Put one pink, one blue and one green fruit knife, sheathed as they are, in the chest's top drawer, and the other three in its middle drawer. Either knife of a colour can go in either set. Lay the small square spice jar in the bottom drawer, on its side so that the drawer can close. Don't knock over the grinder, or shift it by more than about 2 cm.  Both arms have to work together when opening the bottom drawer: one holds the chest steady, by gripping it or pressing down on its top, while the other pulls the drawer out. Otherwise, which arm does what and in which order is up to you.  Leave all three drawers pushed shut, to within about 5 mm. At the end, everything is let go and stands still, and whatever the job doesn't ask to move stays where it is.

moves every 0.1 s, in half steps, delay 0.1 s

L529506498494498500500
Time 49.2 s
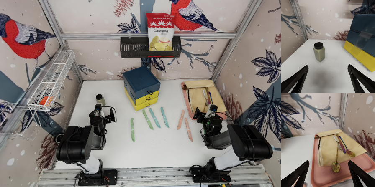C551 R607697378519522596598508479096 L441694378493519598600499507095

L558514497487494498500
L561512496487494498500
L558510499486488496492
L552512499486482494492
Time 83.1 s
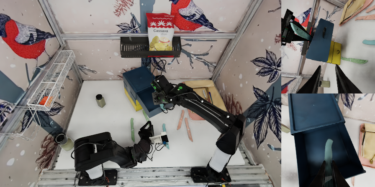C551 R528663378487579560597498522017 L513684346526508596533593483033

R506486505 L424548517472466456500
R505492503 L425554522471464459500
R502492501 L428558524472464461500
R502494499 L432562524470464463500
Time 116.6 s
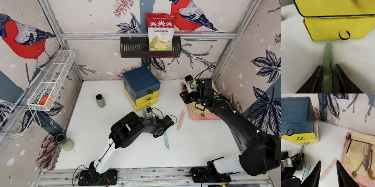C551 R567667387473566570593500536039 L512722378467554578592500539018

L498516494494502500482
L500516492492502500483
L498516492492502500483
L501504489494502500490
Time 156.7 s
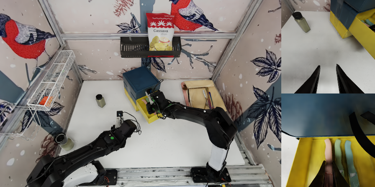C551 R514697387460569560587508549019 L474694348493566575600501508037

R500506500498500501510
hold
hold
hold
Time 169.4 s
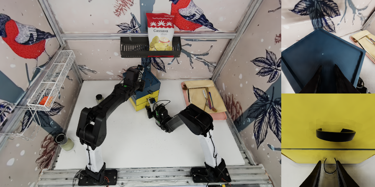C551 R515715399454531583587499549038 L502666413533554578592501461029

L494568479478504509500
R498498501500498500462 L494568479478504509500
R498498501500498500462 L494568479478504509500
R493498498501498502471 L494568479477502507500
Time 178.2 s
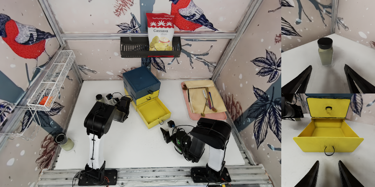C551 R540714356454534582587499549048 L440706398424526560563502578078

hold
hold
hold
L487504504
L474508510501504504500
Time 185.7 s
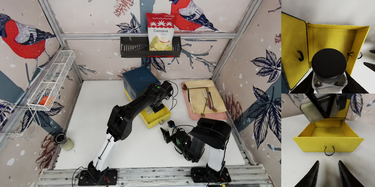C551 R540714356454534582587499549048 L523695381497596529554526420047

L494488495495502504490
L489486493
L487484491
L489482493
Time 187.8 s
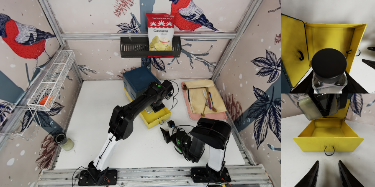C551 R540714356454534582587499549048 L523693380496596527553525419047

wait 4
L499518502
L496530507
L494554508501500502504
L496566514
L496572516
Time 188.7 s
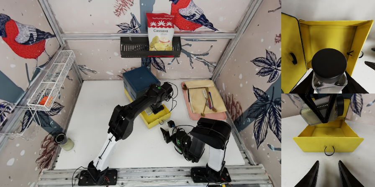C551 R540714356454534582587499549048 L522701379494597525552524418047

L500570521505500496500
L502560522507500494507
L506552519507500494500
L508538519505502496500
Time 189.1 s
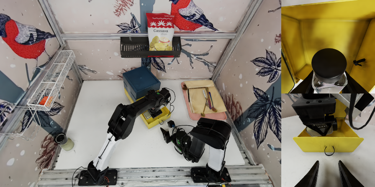C551 R540714356454534582587499549048 L521712380494597525553525419047

L506528515
L503520511
L500522506
L496520501
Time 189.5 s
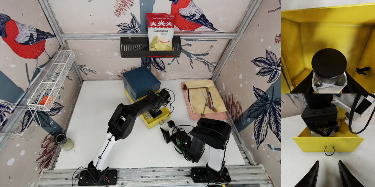C551 R540714356454534582587499549048 L522713382496596528554526420047

L494520502
L494520500
L494520500
L498526501497502503514
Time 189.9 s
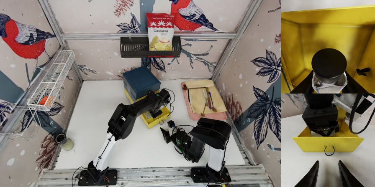C551 R540714356454534582587499549048 L522714382497596528553526419047

L503532503
L503532503497500503495
L500532500495500504487
L499532496495500504507
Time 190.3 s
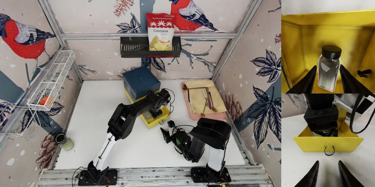C551 R540714356454534582587499549048 L523714383497595530553527420049

L499530496495500504512
L499530496495500504507
L498532494493500504500
L496528495493500504500
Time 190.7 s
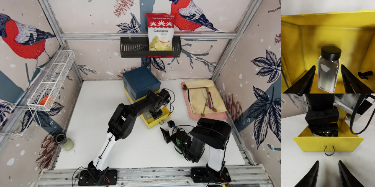C551 R540714356454534582587499549048 L523715383497596529553526420060

L499516496
L499486496
L498464494
L499428490
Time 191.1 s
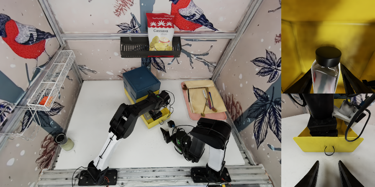C551 R540714356454534582587499549048 L522718383495596527553526419060

L499396484
L502364479504500493500
L502344470507500489500
L485356463514496477500
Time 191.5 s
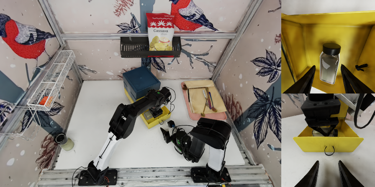C551 R540714356454534582587499549048 L522706382495596528553526419060

L474376456521494465500
L460408451523492458511
L467424468529490450511
L473434487533490444513
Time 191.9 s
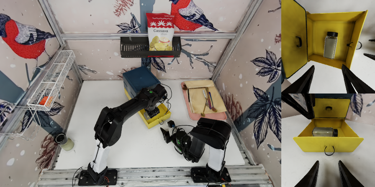C551 R540714356454534582587499549049 L513692372506594535558525422070

L470440497537490441508
L468440497538490439512
L470438498540492438508
L470438498542492437511
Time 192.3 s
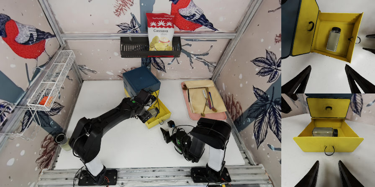C551 R540714356454534582587499549049 L502689368523585547568521430085

L470440497542494437508
L467442493542496437507
L471442492540496440500
L489442499534500452500
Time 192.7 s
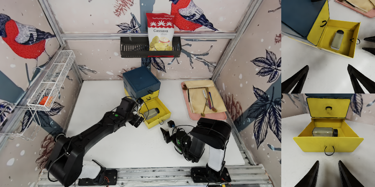C551 R540714356454534582587499549049 L492688365538570561577513437094

L498444499532502455500
L497448497530502460500
L488458489528500462500
L491456490526502467500
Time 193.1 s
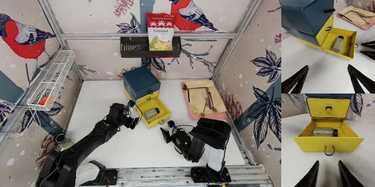C551 R540714356454534582587499549049 L488687363545557568580507441094

L498456492524504470500
L500458494521504473500
L500462494520504475500
L500464492518502478500
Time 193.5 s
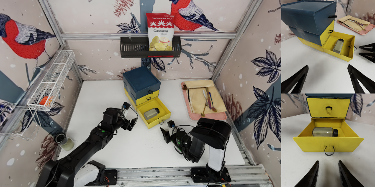C551 R540714356454534582587499549049 L485685362550548572581503442094

L497466490518502478500
L499466490518502478500
L502466493516504483500
L508466498514504485500
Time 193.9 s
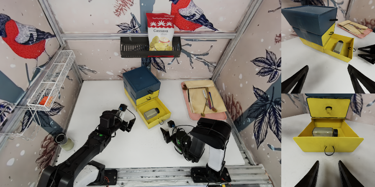C551 R540714356454534582587499549049 L483685360551543575582500443094

L510468499513506488500
L508472498512504490500
L508476498510504491500
L507478496508504493500
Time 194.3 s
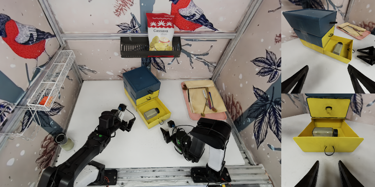C551 R540714356454534582587499549049 L484684361553540575582500443094

L506480498508504493500
L504484499507502496500
L502492499
hold
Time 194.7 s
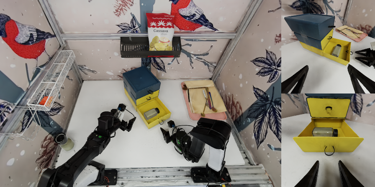C551 R540714356454534582587499549049 L484681360555536576581500441094

hold
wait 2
R496500507
R492500515
R482500530502498501500
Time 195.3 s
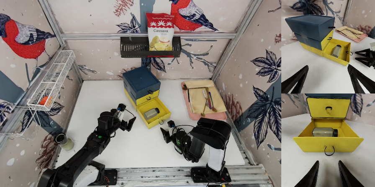C551 R540714357454533582587499549049 L484681361555535576581500441094

R477504542
R473508556502498499500
R468506560
R461508566
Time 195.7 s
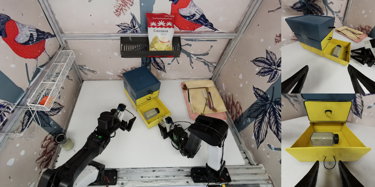C551 R535713365454530583587500549049 L484681361555535576581500441094

R458510569499496496500
R463512559
R463512559499496496500
R464512563496496495500
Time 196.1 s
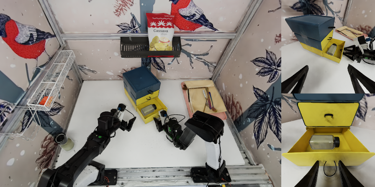C551 R529713376453529583587500549049 L484681361555535576581500441094

R464512563496498495500
R462512568496498495500
R462516568496498495500
R465516565496498495500
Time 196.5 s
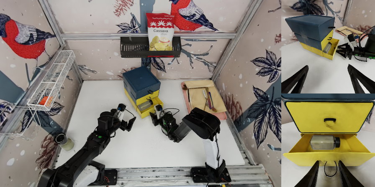C551 R522713388452528583587501549049 L484681361555535576581500441094

R465516565496498495500
R465518565494498493500
R472516552496498493500
R480518537494498493500
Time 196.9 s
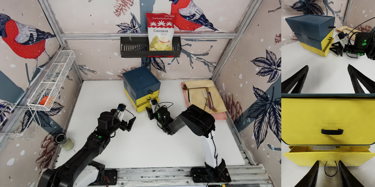C551 R516713398452528583587500549049 L484681361555536576581500442094

R493518517496498495500
R497518509496498495500
R501516504
R501510504
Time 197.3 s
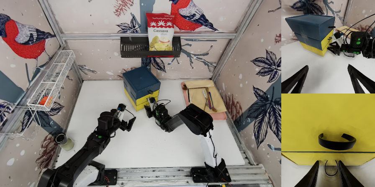C551 R515714400452530583587500550049 L484681361555536576581500442094

R500506506
R500506506
R511506488
R520504469
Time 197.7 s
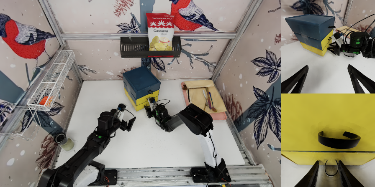C551 R515715400452531582586499550049 L484681361555536576581500442094

R531494443500502500516
R536474426502502501516
R530438433508504506508
R513428459511504509500
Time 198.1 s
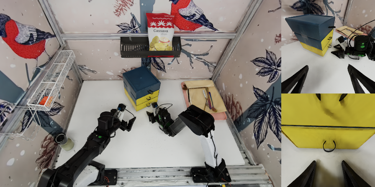C551 R522720390454538580586498550064 L484681361555536576581500442094

R514414448512508511531
R526408426509512510531
R524422434507512508516
R513440467507510508500
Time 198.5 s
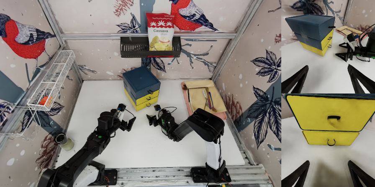C551 R523708379453533582587498550095 L484681361555536576581500442094

R511474497504510505500
R516498499498510501500
R513498496499508502500
R511496497499506502500
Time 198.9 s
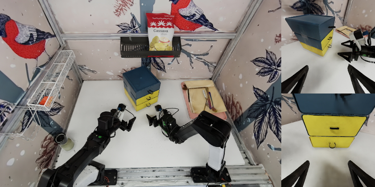C551 R523706379455531584588498548095 L484681361555536576581500442094

R509494495
R506492498
R502488499
R500490500
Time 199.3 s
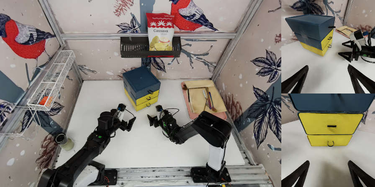C551 R524706379457532584589499546095 L484681361555536576581500442094

R499494498
hold
hold
hold
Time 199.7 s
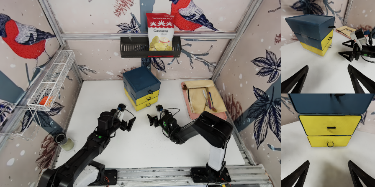C551 R525705378457531584589499546095 L484681361555536576581500442094

hold
hold
hold
hold
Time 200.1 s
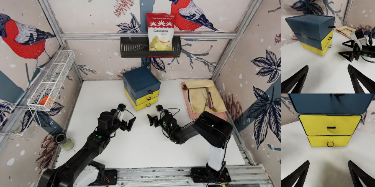C551 R525705378457531584589499546095 L484681361555536576581500442094

hold
hold
hold
hold
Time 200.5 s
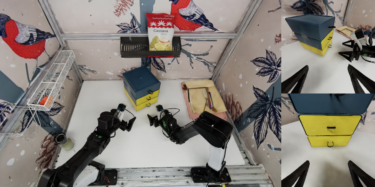C551 R525705378457531584589499546095 L484681361555536576581500442094

hold
hold
hold
hold
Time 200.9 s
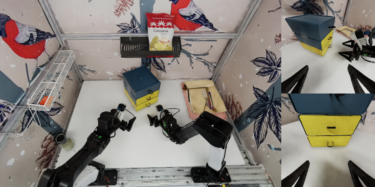C551 R525705378457531584589499546095 L484681361555536576581500442094

done
